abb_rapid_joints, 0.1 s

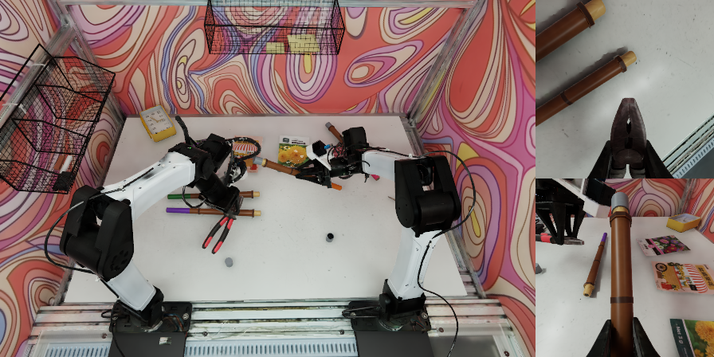R joints 9 114 70 -18 -71 -61, 376 -87 126, 2 96 -29, 100 -1 1, 19. L joints -27 95 70 -57 19 3, 262 106 109, -4 -36 -93, -50 -80 33, 25. Camera -144 14 854, 57 -1 -82, -1 -100 1
T_ROB_R: MoveAbsJ [9.2,114.2,69.7,-18.2,-70.9,-61.4], vmax, fine, tool0;
T_ROB_R: g_MoveTo 18.5;
T_ROB_L: MoveAbsJ [-27.4,95.0,70.2,-57.3,19.1,2.7], vmax, fine, tool0;
T_ROB_L: g_MoveTo 25.0;

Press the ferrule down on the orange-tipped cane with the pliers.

T_ROB_R: g_MoveTo 0.0;
T_ROB_L: MoveAbsJ [-18.3,95.5,74.9,-59.1,36.4,14.6], vmax, fine, tool0;
T_ROB_L: g_MoveTo 0.0;
